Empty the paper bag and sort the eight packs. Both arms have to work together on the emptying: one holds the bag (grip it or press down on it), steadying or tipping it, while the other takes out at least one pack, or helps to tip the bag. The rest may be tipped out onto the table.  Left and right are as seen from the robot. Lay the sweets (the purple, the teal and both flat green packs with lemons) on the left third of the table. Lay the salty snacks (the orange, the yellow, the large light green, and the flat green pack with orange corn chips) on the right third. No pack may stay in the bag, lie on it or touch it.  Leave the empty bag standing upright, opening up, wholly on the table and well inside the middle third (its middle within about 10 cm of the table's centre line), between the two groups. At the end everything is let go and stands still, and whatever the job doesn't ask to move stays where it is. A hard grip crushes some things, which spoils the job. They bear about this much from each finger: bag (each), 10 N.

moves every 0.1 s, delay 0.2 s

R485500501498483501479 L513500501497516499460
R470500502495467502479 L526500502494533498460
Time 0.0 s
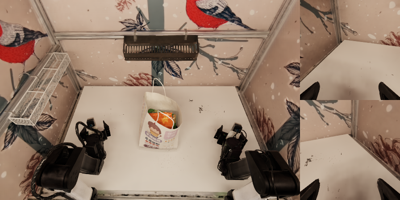C550 R600699364543519588590500456092 L421697374470516594595503530092

R459498502494455503489 L535499502492545497460
R450498503494449503500 L544499503491552498460
R442504502492445503500 L553504503489556498463
R438503502491444503500 L557502503490558497482
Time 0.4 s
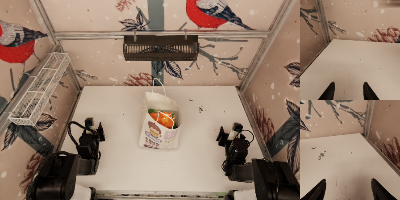C550 R595698364520522595598501479072 L424696374494521598600501506034

R437497501493444504500 L558498500492559497500
R437497497494444504500 L558500495492559496500
R438503491492444504500 L558506490490558496500
R438508486491445505500 L557507485490557496500
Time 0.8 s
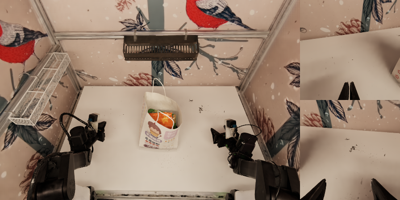C550 R581698367471529591596505529072 L436697376542530585590496457004

R436508482491445505500 L556508480490554495500
R434509478491446506500 L555509476490552494500
R433510474490448506500 L554511472490548493500
R437510470489451507500 L549510470489544493500
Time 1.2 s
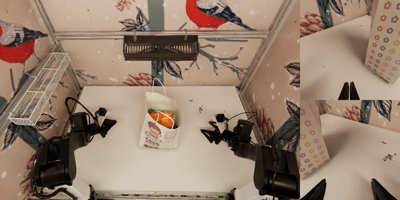C550 R565700369430534563569509572072 L451698377579537550557490418004

R446509469489458507500 L543507468489538493500
R455506468489464507500 L538502468490534493500
R472501470490476506500 L526497470491523492500
R486497474491487506500 L514492474492513492500
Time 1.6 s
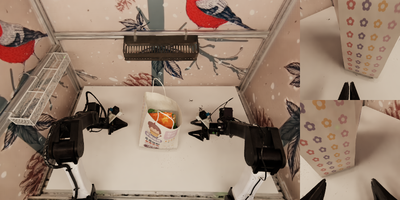C550 R546704368409536522529513595072 L464704375592539509517483403004

R495493479492494506500 L506488478493505493500
R497493485493497506500 L502487488495501494500
R497492489493498506500 L502488494496500494500
R498493491493499506500 L501489495496499494500
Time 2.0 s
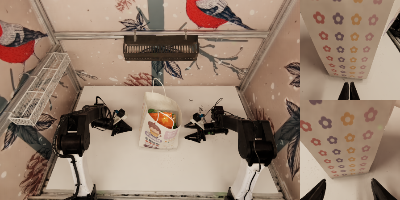C550 R541705364407536507514516598072 L469705369592538492500480402004

R498494493494499505500 L501490497496499495500
R499496496495500503500 L500493498496499497500
R500498499497500501500 L500495499497499498500
hold
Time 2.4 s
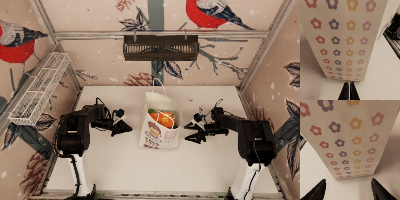C550 R540704362406532505511519597072 L470703367593534492499478402004

hold
hold
hold
L499502500
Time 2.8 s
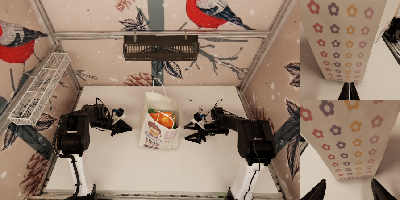C550 R540703362405531504511522597072 L470702367594533491499476403004

L499502500
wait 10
R493500501 L508501500
R486500503 L515500500
R480499503 L522499500
R476499501 L526495500
R476498500499499500500 L526489502504500500500
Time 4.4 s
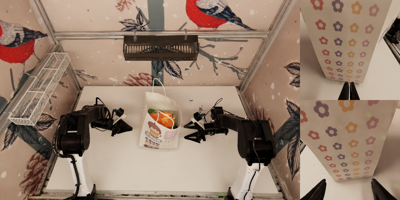C550 R539703363405531505512521597072 L471704368594533492501474403004

R477496502 L525485505506500500500
R484496502 L517486505506499500500
R491497500 L510488505505499499500
R494497497 L505489503505499499500
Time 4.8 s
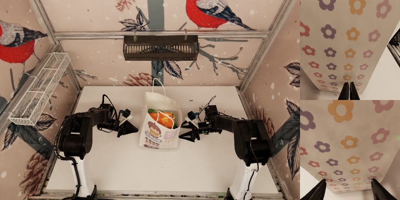C550 R532703364405531503510523597072 L478704367594534490500472404004

R494497496 L505489503505501499500
R494497495 L505489502506501499500
R494497495 L505489502506501499500
R494497495 L504490502506501499500
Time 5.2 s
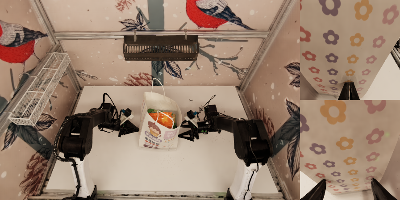C550 R532703365405531504512524596072 L479704367594534491502470405004

R494497496 L504491500505501499500
R495497496 L504495498503502500500
R496497496 L504498497
R496497496 L503500497
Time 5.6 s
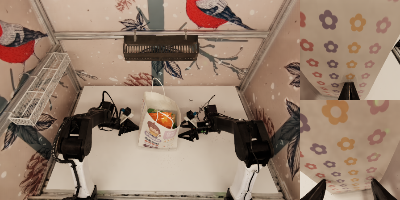C550 R532703365406532505513522597072 L479702368594534493502476403004

R496497496 L503500497
R496497496 L503500497
R496497496 L503500498
R496497496 L503500498
R491493493502495503500 L509499494499504498500
R484488491503492505500 L516497489499506497500
R480487490503492505500 L519497488499507497500
R478485490503491506500 L522497487499507496500
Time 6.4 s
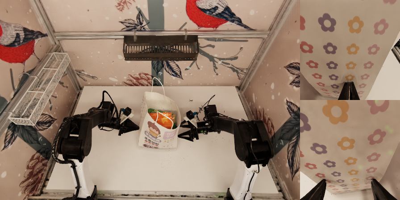C550 R532703365406533505513522597072 L479702368594534493501477403004

R478485490504491506500 L522496488499507496500
R478484491505491506500 L521495489500507496500
R479481493509491507500 L521493489504507496500
R479479495513491507500 L521490490508507496500
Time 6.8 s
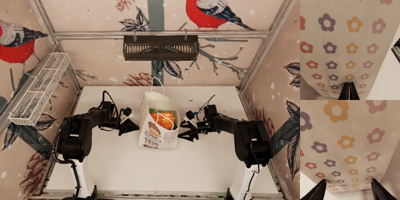C550 R531703365406533505513522597072 L479702368594534493501477403004

R479475498519490507500 L521487492514507495500
R480472500525490508500 L521483494518508494500
R480469503530489509500 L521480497522508493500
R480467506534488509500 L521478499526509493500
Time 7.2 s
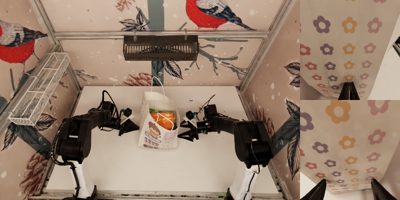C550 R531703365406534506513519597072 L479701368593535495501484401004

R479466507536488510500 L521478500528509493500
R479466507537488510500 L521478501530509493500
R479466507538488510500 L520480502531509493500
R480466507538488510500 L520481502531509493500
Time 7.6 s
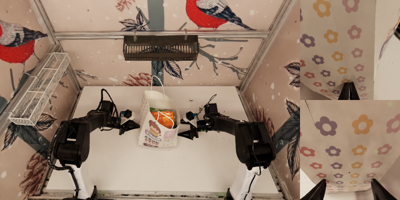C550 R531701368406533510510499599072 L480699370594535501499503400004

R480467507538488510500 L520480503532510493500
R480467507538488510500 L520480502532510493500
R481467507538488509500 L520480502533510493500
R481468506538488509500 L521480501533510494500
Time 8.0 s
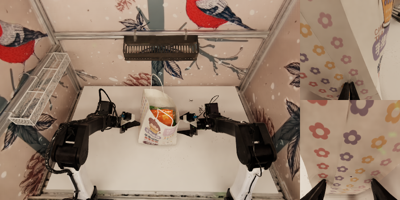C550 R531699370406530515508474596072 L481697372594532508498528404004

R481471506538488509500 L521482500533511494500
R481474506538488509500 L521484500533511494500
R481479506538488508500 L522489499533511494500
R481485505537488508500 L522494498532512495500
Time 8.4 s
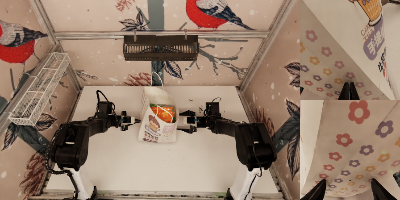C550 R530696373405524520505449586072 L481695376595528514498552415004

R482491505536488507500 L522501498530512495500
R483497505535489506500 L522507498529512496500
R484502505532491504500 L521512494525512496500
R486507506527494503500 L522513490520512496500
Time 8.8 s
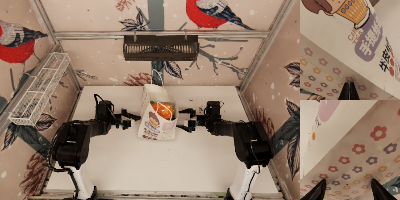C550 R530694376403515520503429570072 L482693380596521520498575434004

R486510506523496501500 L521516488515512497500
R487513506521497500500 L521519487511511498500
R487514507517499499500 L520520485507511499500
R488514510520500500500 L520520486509511499500
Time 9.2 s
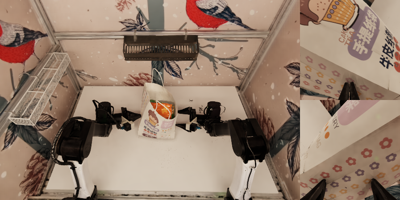C550 R529694376401507515502416554072 L482693383597513522499588453003

R488514513523502500500 L521521488513511499500
R489514514520503500500 L521521487509511499500
R489513514514505499500 L521520485504511499500
R489513515509506498500 L521520484498510500500
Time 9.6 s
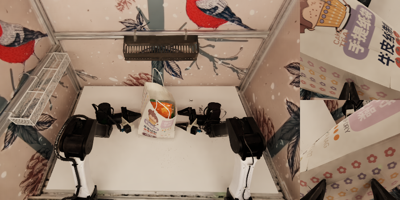C550 R529695375401503510502409541072 L482694385597509523499595467003

R490513515506507498500 L521520484496510500500
R490513515505507498500 L522520483495510500500
R490513515505507498500 L521520483494510500500
R490513515504507498500 L521520483494510500500
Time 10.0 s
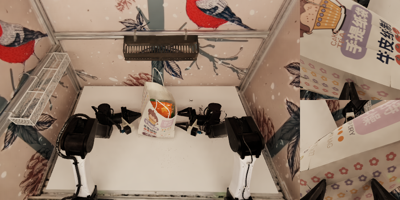C550 R529695375400502509502406535072 L482694385597508523499596473003

R490513515504507498500 L521520483494510500500
R490513515504507498500 L521520483494510500500
R490513515504507498500 L521520483493510500500
R490513515504507498500 L521520483493510500500
R490513515504507498500 L521520483493510500500
R490513515504507498500 L521520483493510500500
R501509511503506498500 L508515488495508500500
R512506508503505499500 L496509492496506500500
R520503504501503499500 L486505495497505500500
R528501501 L477501499497503500500
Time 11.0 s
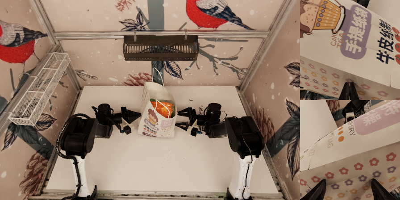C550 R529695375400502509501406534072 L482694385597507523499597474003

R535502502489504498500 L466502503488500500500
R539503502479506498500 L458502507481496501500
R535507503469507497500 L457503511475494502500
R529510503463507497500 L462508509470494502500
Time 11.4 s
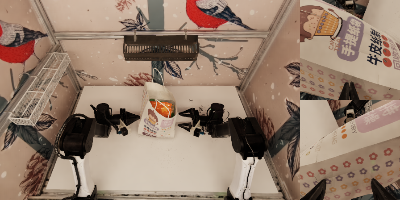C550 R535696374401503511501407537072 L479695382598509515496595468003

R522514502458507497500 L470517506464495502500
R519517500454509497500 L473525503458495502500
R516520500451510496500 L477530501454494502500
R514520502449511495500 L480538500449494502500
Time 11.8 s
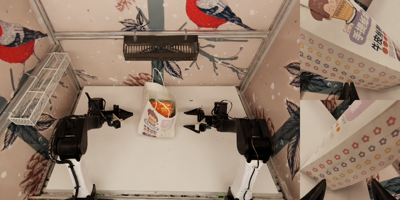C550 R541697375401509514502424565072 L470693386598515515495585448003

R512520504449511495500 L484545498445493503500
R511523504447512495500 L485545500445493505500
R510528502446512495500 L486542501446493506500
R509531501445512495500 L487540501446494505500
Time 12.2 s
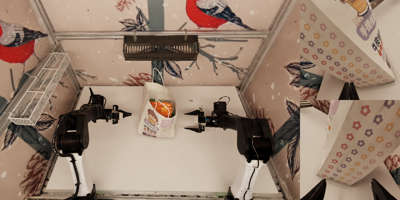C550 R542699375403518515506457590072 L468697388597522509494559419003

R509528501451511495500 L488539499445494505500
R509524501456510496500 L489538497445494505500
R508518501469507497500 L489535495450495505500
R507513500479505498500 L489530494455495505500
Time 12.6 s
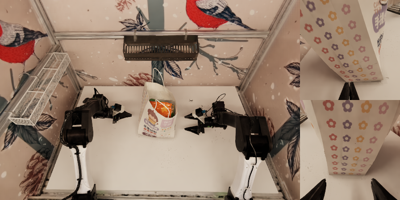C550 R543705377405527514514500599072 L468705391596528501495521402003

R507510500487503499500 L489524492466496504500
R506509501491503499500 L490519491476497504500
R506508502493502500500 L490517492483498503500
R506508503494502500500 L490516495488498503500
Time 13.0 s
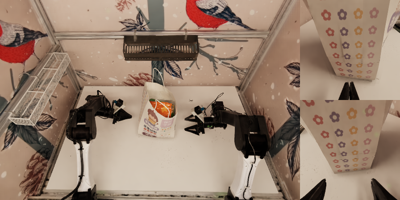C550 R543706377406531512518517597072 L467709391595531494498489401003

R506506503496502500500 L489516497490498503500
R504504501 L489517497490498503500
R504501501 L491515497492499503500
R504500501 L493510498495499502500
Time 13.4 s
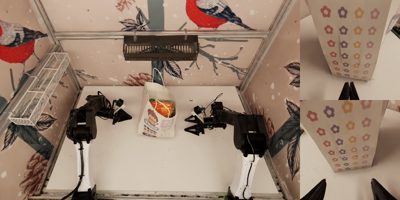C550 R543708377406531511518522596072 L467710390595531492498482402003

R503500501 L493504500
L495499501
L498499501
hold
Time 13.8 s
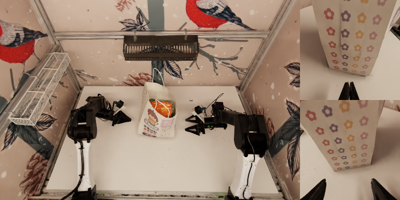C550 R544708377406532512520522595072 L466713389594533491499476403003

hold
hold
R492500501 L507499499
R485500502501498500500 L514499498
R479501502 L520499496
